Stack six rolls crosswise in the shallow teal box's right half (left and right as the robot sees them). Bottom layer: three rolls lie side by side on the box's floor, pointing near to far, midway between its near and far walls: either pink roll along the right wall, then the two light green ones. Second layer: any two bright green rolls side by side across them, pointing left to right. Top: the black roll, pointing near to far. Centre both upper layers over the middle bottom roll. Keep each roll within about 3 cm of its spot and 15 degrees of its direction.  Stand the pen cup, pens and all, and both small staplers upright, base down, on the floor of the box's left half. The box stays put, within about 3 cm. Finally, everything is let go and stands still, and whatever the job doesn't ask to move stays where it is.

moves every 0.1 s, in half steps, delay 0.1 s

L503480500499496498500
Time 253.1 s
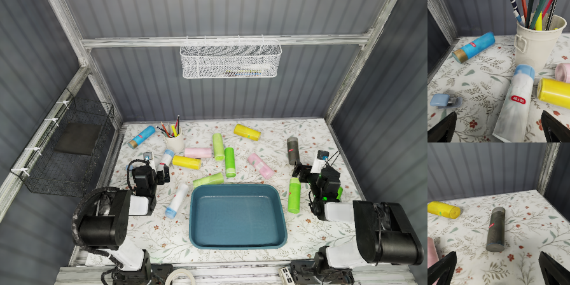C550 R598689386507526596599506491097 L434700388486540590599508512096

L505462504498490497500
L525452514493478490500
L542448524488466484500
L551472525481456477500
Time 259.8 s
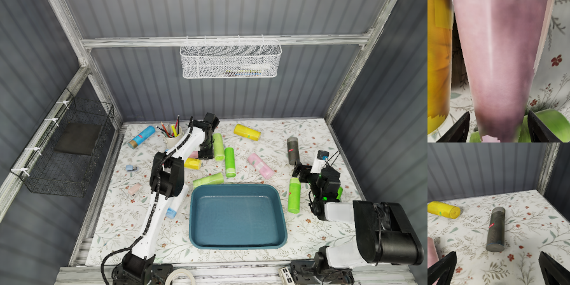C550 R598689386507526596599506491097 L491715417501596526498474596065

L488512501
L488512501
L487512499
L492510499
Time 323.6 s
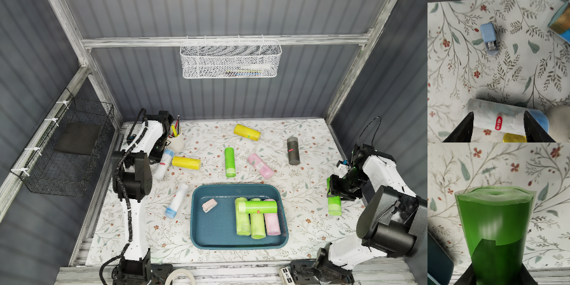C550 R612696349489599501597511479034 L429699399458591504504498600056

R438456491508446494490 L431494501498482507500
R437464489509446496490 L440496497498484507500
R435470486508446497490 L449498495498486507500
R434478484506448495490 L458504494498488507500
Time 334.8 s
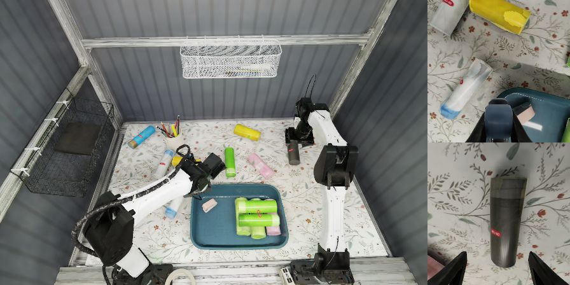C550 R595702417501599514600501490074 L484691357484589542597505525023

R516504511502510499500 L565498477506532488490
R513502508502508499500 L573504474506536488490
R510498507502508499500 L577508473508538487490
R509498506502508499500 L567508476506534488490
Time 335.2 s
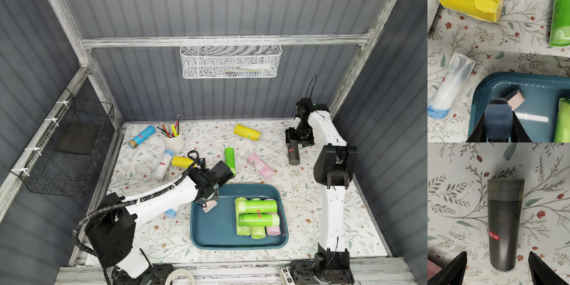C550 R595703418501599514599501488074 L493694352492589544600505507023

R509498506502506499500 L571518475505538486490
R509498506502506499500 L573528478505540486490
R509498506 L563526481504534489490
R507500502 L567538480504538489490
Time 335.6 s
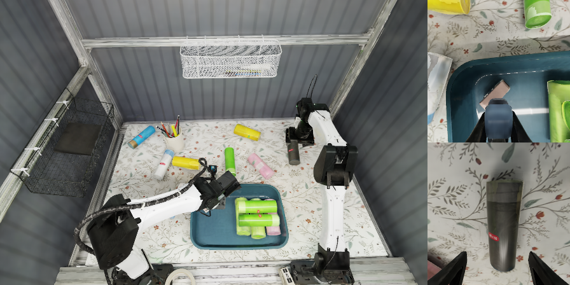C550 R596703419502599515599501486074 L501699347501590544599504489023

L564546485503540488490
L555542487503536488490
L545542494503528488490
L541534502505520486490
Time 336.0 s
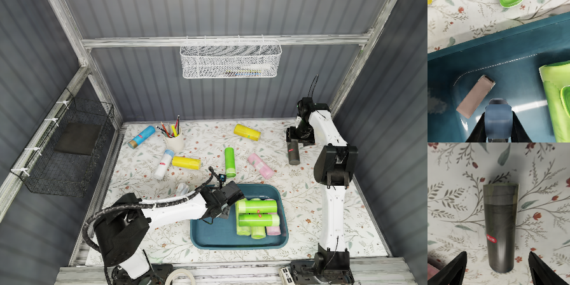C550 R596703419502599516599500485074 L505707344507590543596505474023

L535534504505514486490
L530532503505512486490
L528518501504508485490
L527510503504506485490
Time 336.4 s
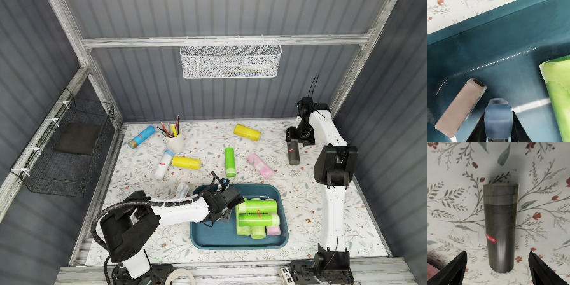C550 R597703419502599516599500485074 L506714344509590542595505469023

L526508505505506486490
L522512503503504488490
L518514501503504488490
L518514501503504488490
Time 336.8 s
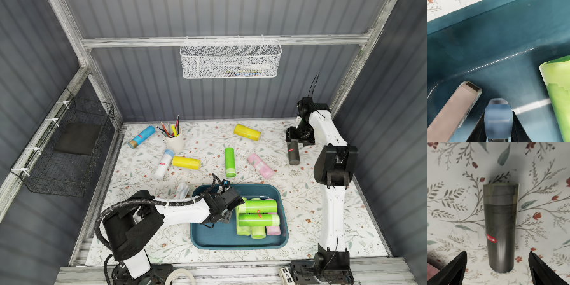C550 R596703419502599515599500485074 L507716344511590543595504469023

L518512501503504488490
L520506503503504490490
L520500503503502490490
L520496503503502490490
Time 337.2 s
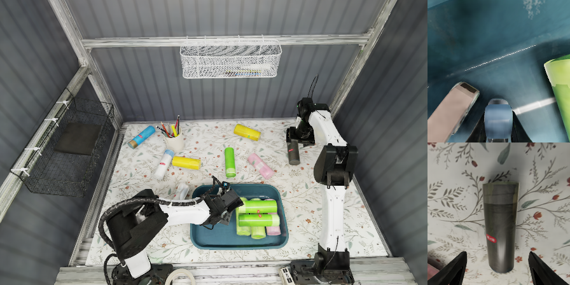C550 R596703419502599515599500485074 L507719344511590543595504468023

L520494503503502488490
L520492503503502488490
L520492503503502488490
L514494499503502490490
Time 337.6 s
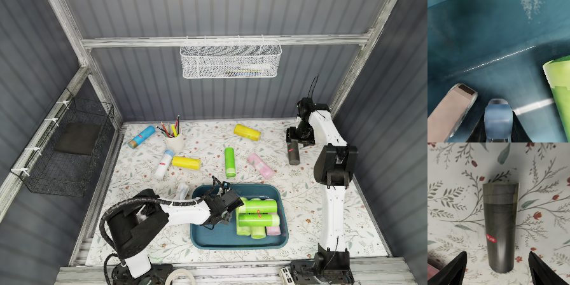C550 R596703419502599515599500485074 L508718345513589543595502468023

L510494500502502493490
L506494498
L504492499
L504492499
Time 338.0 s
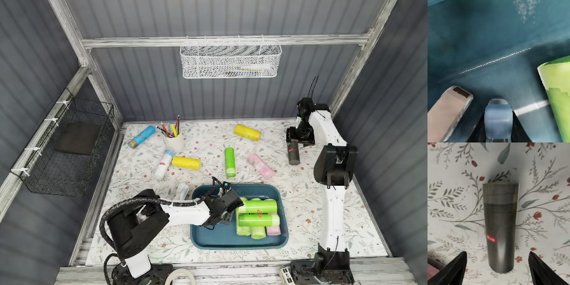C550 R596703419502599515599500485074 L509719344515589544595500468023

L503492500
L501494502
L501496502
hold
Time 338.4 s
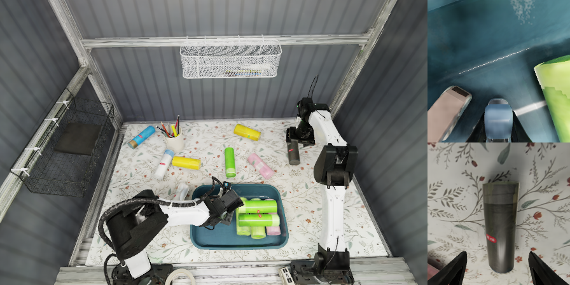C550 R596703419502599515599500485074 L509718344516588544595499467023

hold
hold
R506526505 L500498500500500500516
R512552509 L500498500500500500516
R511574514 L500498500500500500512
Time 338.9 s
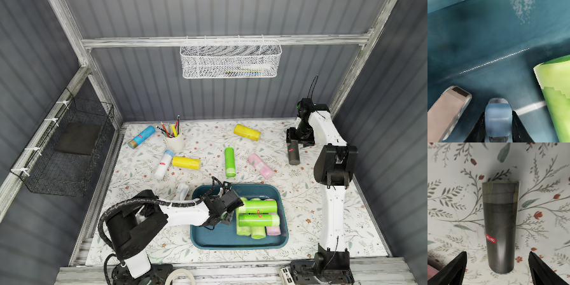C550 R596706418502599513599500485074 L509718344516588544595499467037

R512580523
R510574527507498500500 L498480501
R507566527507498500500 L500462500
R506540525507498500500 L500434500
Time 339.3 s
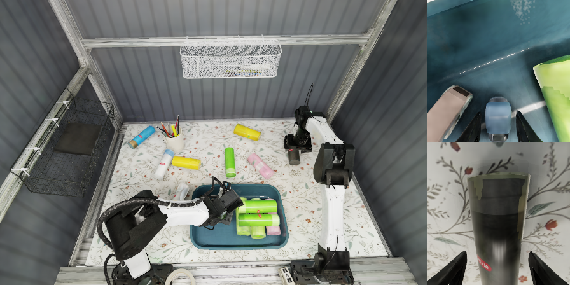C550 R597717418502599512599500485074 L509716344516588544594499467038

R507522522507498500500 L500414503
R506510518506498498500 L497430500
R507508512 L484438509496500508500
R506508511 L471444519495500514500
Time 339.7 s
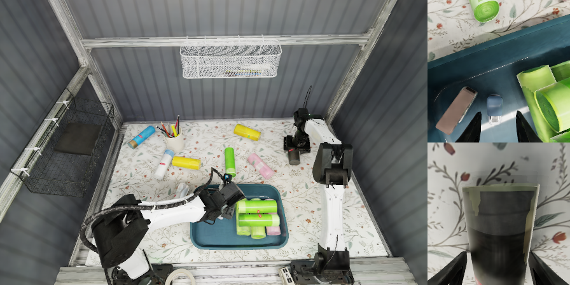C550 R597719420502599514599500485074 L511703346519587546594497467038

R506508508 L466438528495498514500
R506508505502500499460 L458434541497498510500
R505506504500500500460 L453436547497498510500
R504504502500500500470 L452444550497500510500
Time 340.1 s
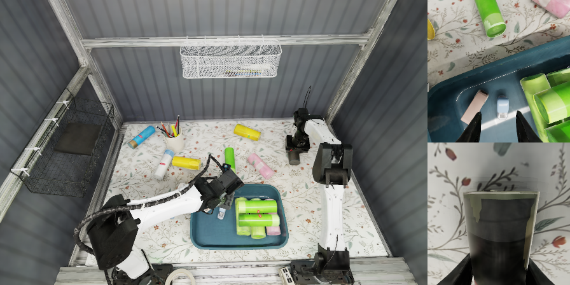C550 R598719421502599515599500486043 L507692352516587547595500468038

R503500500500500500482 L453454557497502510486
R503498500500500500483 L452464560497502510486
R503496500500500500483 L451472566497502510492
R503496500 L454484569496504511500
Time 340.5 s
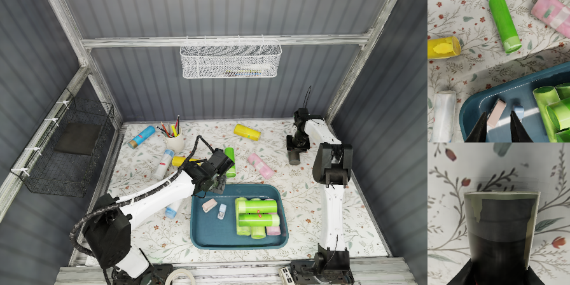C550 R598719421502599515599500486043 L500683363513587548595503470024

R503496500 L455496573496504511500
R503496500 L455504573494504512500
R503482500 L455508573496504511500
R503466500 L457506576496504508500
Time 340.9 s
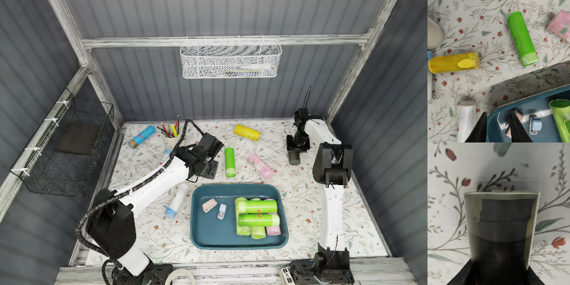C550 R598719421502599515599500486043 L492680375509587549595507471024

R502452499 L457508576498504507500
R496430495 L458510581498504507500
R491416492 L458512581498504507500
R491406487 L458512581496504505500
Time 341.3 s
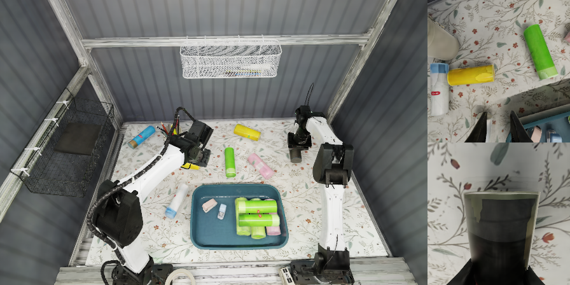C550 R599714422503599515599500486043 L485679387507586550595510471024

R479402471498498501490 L458512578496504505500
R468404454498496501490 L457512576496504505500
R461400440 L457512576496504505500
R464402454 L470516554495504504500
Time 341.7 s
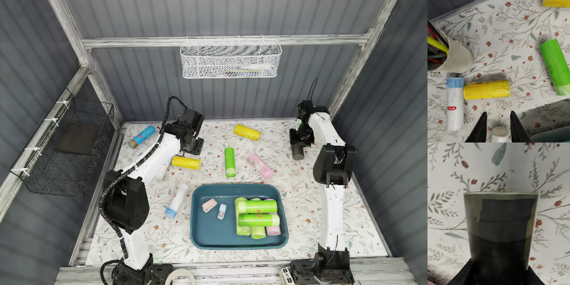C550 R598707417502599511599499486043 L478678400505586551595512471024

R455396456508494501490 L473516547494502505500
R448404446508496501490 L472516546494502505500
R443410433506496501490 L467512557495502504500
R454420454510498500490 L469516543494500502500
